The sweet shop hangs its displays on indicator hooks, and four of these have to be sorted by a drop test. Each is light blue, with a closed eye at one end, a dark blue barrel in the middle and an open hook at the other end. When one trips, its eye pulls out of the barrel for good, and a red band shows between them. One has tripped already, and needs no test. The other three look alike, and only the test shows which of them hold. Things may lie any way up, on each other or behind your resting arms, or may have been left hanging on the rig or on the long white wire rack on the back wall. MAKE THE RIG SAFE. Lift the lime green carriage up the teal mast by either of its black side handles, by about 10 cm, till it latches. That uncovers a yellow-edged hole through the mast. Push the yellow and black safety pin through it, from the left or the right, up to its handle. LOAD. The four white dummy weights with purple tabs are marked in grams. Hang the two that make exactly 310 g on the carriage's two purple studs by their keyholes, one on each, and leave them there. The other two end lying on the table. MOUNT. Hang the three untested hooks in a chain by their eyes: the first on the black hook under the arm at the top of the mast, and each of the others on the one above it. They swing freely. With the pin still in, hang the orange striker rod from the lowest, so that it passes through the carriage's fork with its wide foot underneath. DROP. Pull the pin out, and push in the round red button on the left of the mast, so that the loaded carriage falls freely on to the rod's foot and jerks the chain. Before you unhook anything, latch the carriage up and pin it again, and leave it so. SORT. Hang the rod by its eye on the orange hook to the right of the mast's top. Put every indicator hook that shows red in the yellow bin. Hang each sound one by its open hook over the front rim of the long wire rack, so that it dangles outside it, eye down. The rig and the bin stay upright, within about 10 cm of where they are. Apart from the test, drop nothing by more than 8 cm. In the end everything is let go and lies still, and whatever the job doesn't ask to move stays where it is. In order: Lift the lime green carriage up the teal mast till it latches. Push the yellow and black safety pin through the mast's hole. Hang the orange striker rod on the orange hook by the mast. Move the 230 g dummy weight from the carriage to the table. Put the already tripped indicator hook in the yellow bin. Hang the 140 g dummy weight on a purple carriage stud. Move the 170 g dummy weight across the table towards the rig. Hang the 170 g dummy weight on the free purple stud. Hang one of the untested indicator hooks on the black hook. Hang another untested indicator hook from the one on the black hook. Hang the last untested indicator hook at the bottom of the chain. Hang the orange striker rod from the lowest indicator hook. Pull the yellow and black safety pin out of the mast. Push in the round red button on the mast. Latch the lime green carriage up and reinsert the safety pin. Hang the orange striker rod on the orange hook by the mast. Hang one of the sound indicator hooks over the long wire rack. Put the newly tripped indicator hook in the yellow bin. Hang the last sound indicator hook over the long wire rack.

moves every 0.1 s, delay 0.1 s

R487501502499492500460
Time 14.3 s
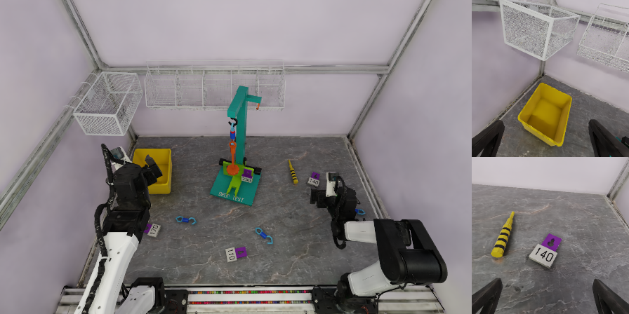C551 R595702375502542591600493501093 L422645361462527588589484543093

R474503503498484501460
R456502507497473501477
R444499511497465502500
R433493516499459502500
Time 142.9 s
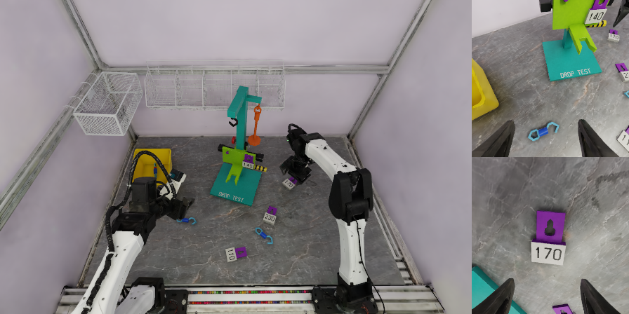C551 R563708388493600505569508428067 L452674348537565566588499452070

R503512489491505499500 L457494480493502505500
R505510487492503498500 L471495487494502503500
R505510487492502498500 L478496493496501502500
R505510487492502498500 L490498496497502500500
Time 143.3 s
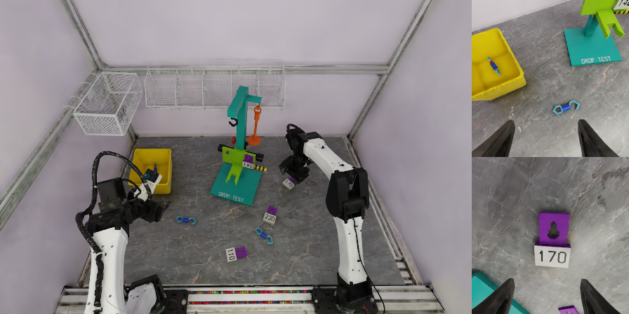C551 R563709388493600504567508426067 L437671344529570566590502457070

R505510487493502498500 L498499498498503499500
R505509489494502498500 L504499499498504499500
R504507493495501499500 L504499500498504499500
R504506494496501499500 L503499501498503499500
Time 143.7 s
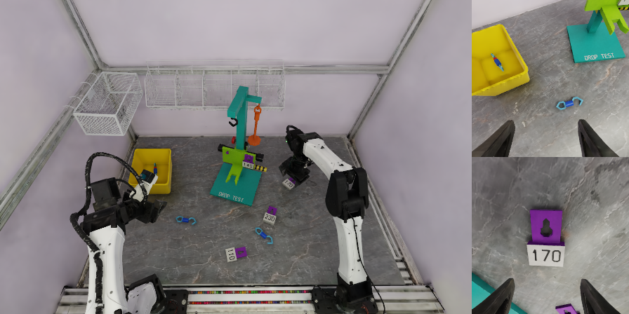C551 R563709386493600500566504425067 L435672343529570565590502457070

R503505496 L503499501499503499500
L503499501
L503499500
hold
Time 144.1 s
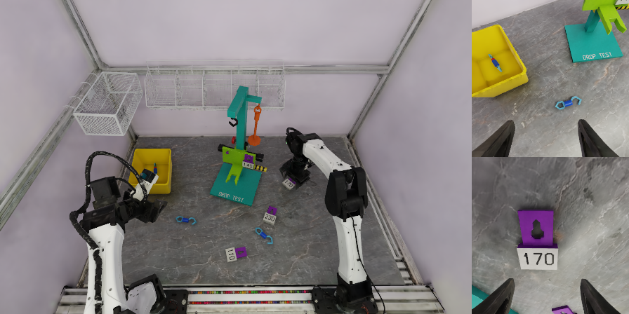C551 R564711385494600497565501424067 L436671343531571564590501455070

hold
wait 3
R502502506
R504505512
R506507517
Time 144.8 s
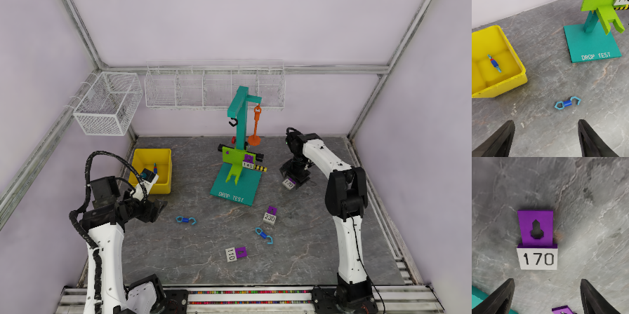C551 R564711386494600497565501424067 L436671343531571564589501455070

R506510519
R504508513
R501509506
R499509503
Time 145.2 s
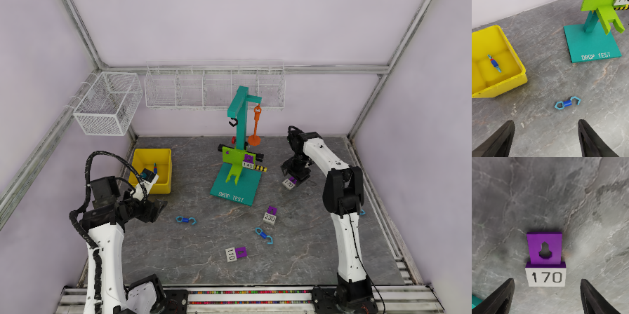C551 R566714390494600497564502423067 L436671343531571564589501455070

R499510502
R499510502
R499513501
R498514501
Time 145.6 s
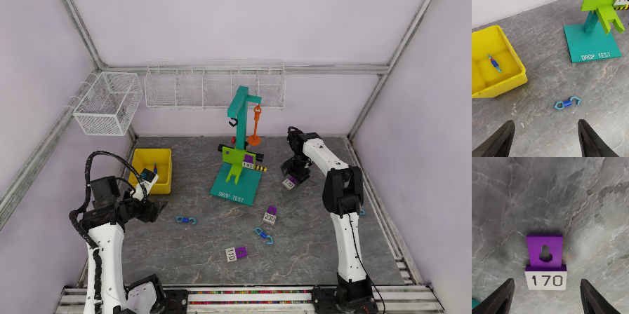C551 R566715390494600497564502423067 L436671343531571564589501455070

R498516501
R498516501
R498513501
R498510501
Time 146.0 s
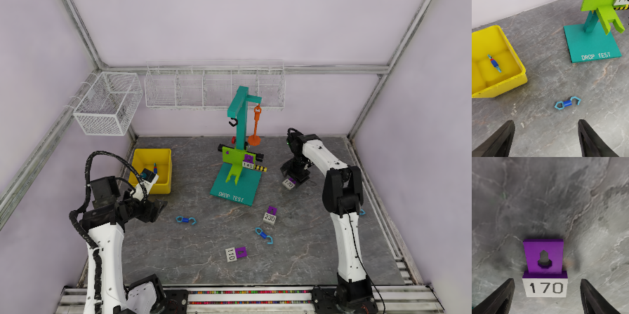C551 R566718390494600497564502423067 L436671343531571564589501455070

R498508502
R498508501
R498507501
R498507501
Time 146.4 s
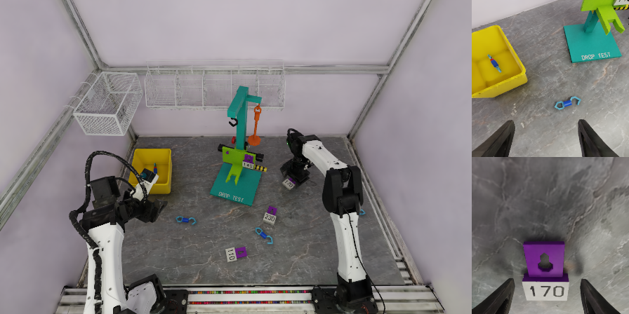C551 R566718390494600497564502423067 L436671343531571564589501455070

R498506500
R498503501
hold
hold
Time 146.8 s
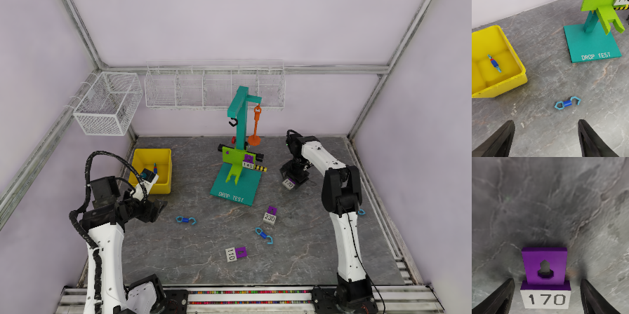C551 R566720390494600497565501424067 L436671343531571564589501455070

hold
R500499501500500500467
R500499501500500500467
R500499501500500500481
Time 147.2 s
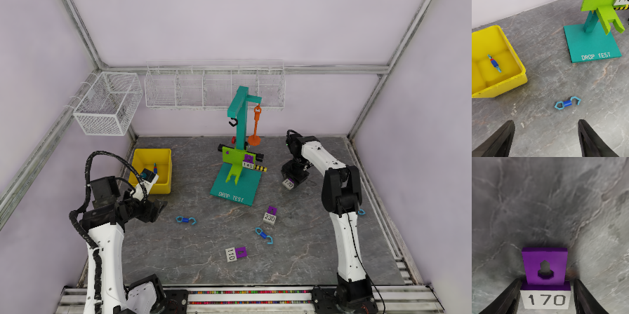C551 R566720390494600496565501424045 L436671343531571564589501455070

R500499501501500500490
R499499502501500500490
R499499502501500500490
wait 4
R500489498501501500490
R500478496502501499490
R498465489508501497490
R497452483515502494490
R486435475526499488490
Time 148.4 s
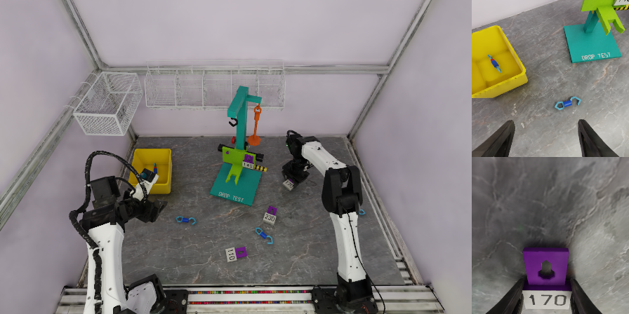C551 R567718386497600497565500424046 L436671344531571564589501455070

R475422480537497484490
R462420485543494482490
R458425489544493482490
R456432495543493482490
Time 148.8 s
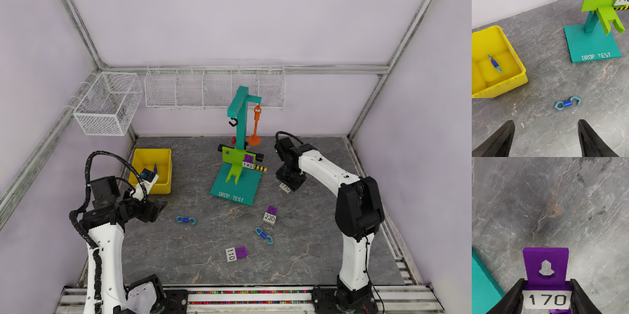C551 R553698375511595529575511435046 L436671344531571564589501455070

R456436498543494482490
R451436503544494483490
R447433506546494483490
R442431510546495483490
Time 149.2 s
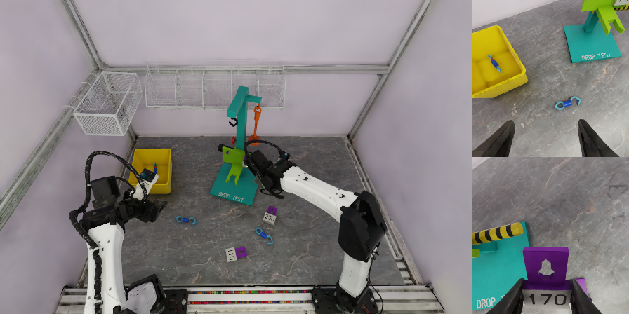C551 R533686372518577561588515454046 L436671344531571564589501455070

R438430514547496483490
R433436519545498481490
R433443518542500479490
R434452520538503478490
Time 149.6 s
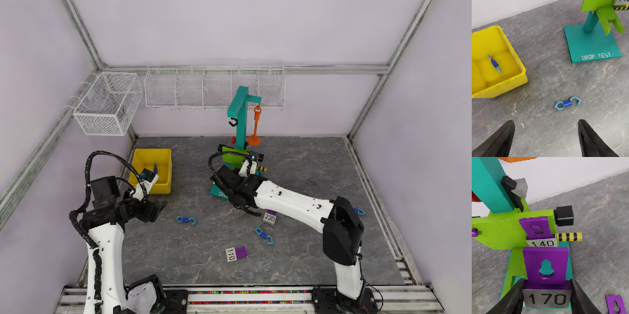C551 R511675375519550585595513471046 L436671344531571564589501455070

R435458520535506479490
R455468521527508486490
R475477521521509492490
R501485520514508499490
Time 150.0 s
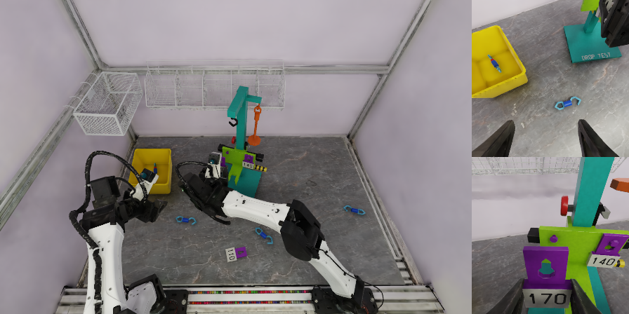C551 R487674382523520595597496477046 L436671344531571564589501455070

R515489520511506504490
R522494522508506505490
R523500524506506504490
R517494521506505506490
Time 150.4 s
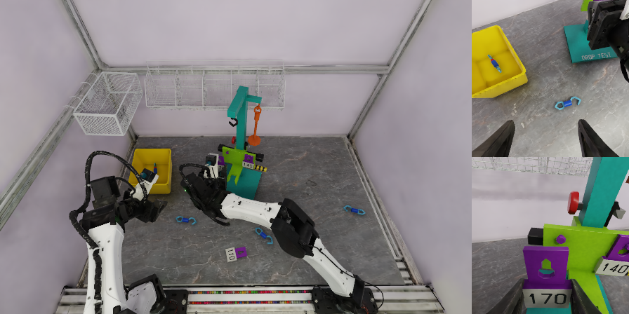C551 R490678387526515595597493475046 L436671344531571564589501455070

R512498517505504506490
R507501510504502504490
R504501505503501503490
R502496502503501504490
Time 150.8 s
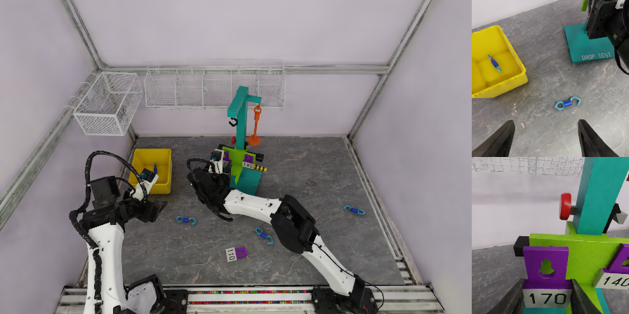C551 R493680392529514595596494472046 L436671344531571564589501455070

R502492502503501505490
R502492502503501505490
R502492502503501505490
R502492502503501504490
R502493501503501504490
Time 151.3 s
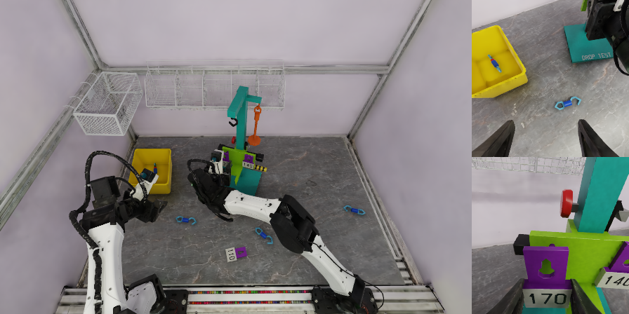C551 R493679392529513595596496472046 L436671344531571564589501455070

R503494501502501503490
R503496500
R502496500
R502496499
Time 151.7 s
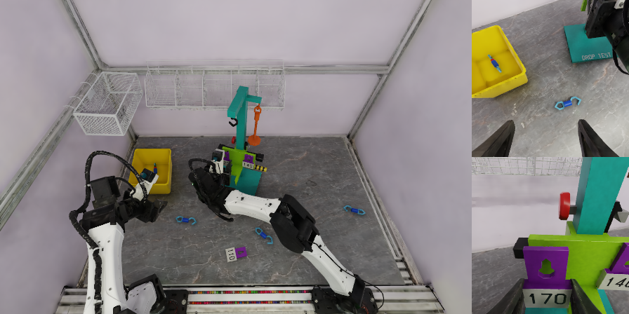C551 R493679393529512595596498471046 L436671344531571564589501455070

R501496499
R501496499
R501495499
R501495499
R501495499
R501495499
R501495499
R503494501
R505494503
R505494503
R504495505
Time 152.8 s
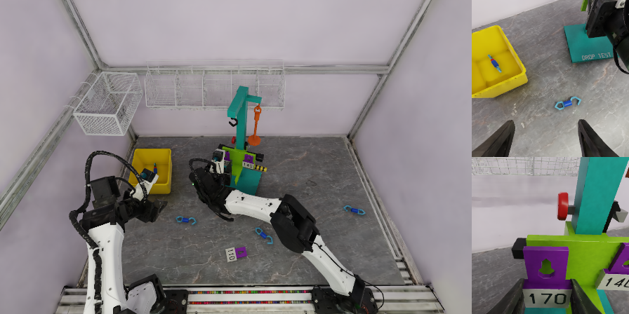C551 R494679393529512595596498471046 L436671344531571564589501455070

R503496507
R501497505
R500497504
R498497503
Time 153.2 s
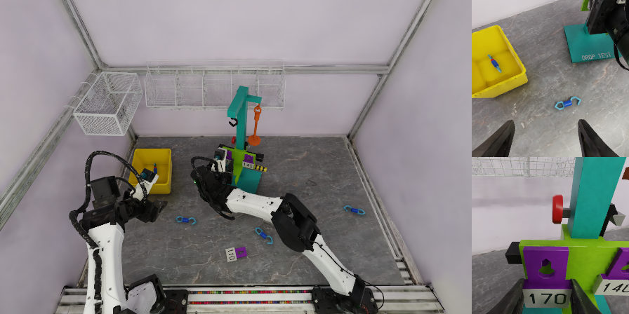C551 R496678394530512594595499470046 L436671344531571564589501455070

R498497502
R498497502
R498498502
R498498502
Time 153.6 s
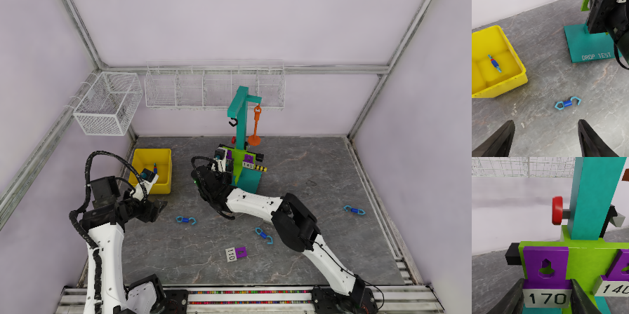C551 R496678394530512595595499470046 L436671344531571564589501455070

R498499502
R498499501
R498499500
hold
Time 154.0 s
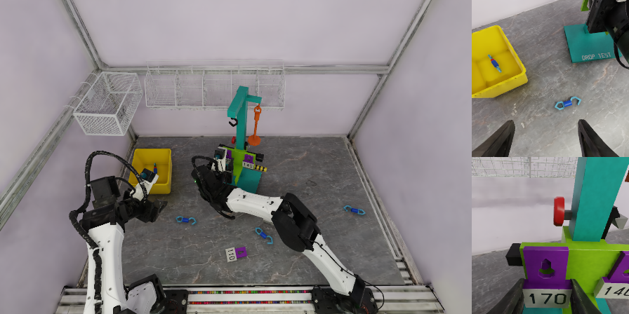C551 R495678395529512595596498471046 L436671344531571564589501455070

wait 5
R499499501
R499500502
R499501502
R500503503
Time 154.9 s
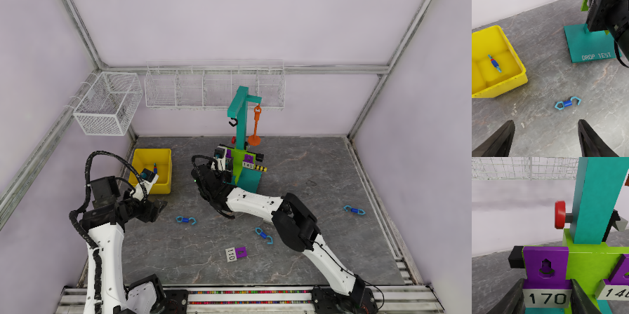C551 R495677395529512595596500471046 L436671344531571564589501455070

R501505503
R501506504
R501506504
R501506503
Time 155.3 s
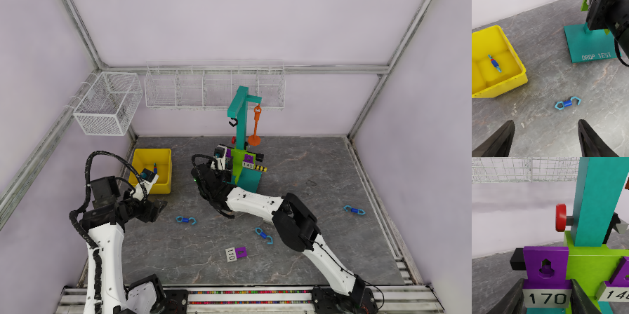C551 R495676395529512595596500471046 L436671344531571564589501455070

R502507503
R502508502
R501508502
R502508503
R501508502
R501508502
R501508502
R501508502
R501507502
R501507502
R501507502
R501507502
R501507502
R501507502
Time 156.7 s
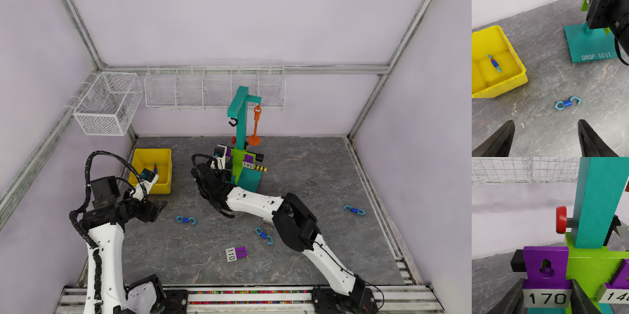C551 R495676395529512595596500471046 L436671344531571564589501455070

R502505502
R502502501
R502500501
R502500501
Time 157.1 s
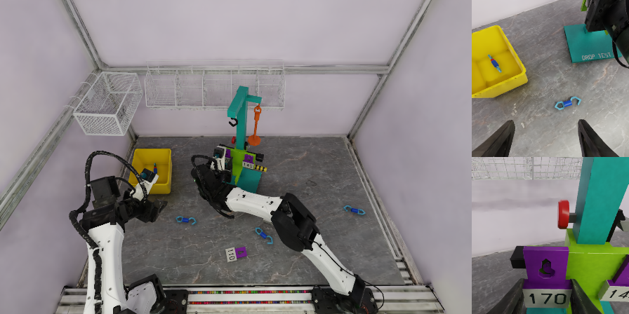C551 R494677395529512595596499471046 L436671344531571564589501455070

R502500501
R502500501
R502500501
R502500501
R502500501
R502501501
R502500501
hold
R503501502
R505502503
R503502497
R500503492
R496500486
R493500477
R490498475
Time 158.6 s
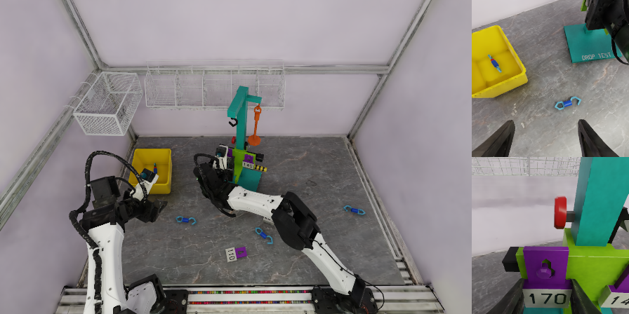C551 R496679397529513595596499471046 L436671344531571564589501455070

R490498474
R494498480
R497499484
R497498484
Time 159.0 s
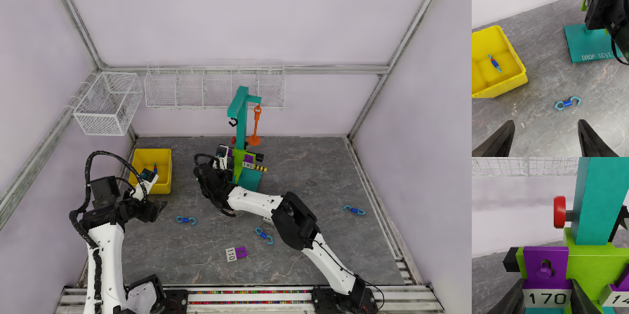C551 R496679397529513595596501471046 L436671344531571564589501455070

R495499483
R494498482
R494499482
R494498482
R494498482
R497499484500501497490
R497499485500501497490
R497499485500502497490
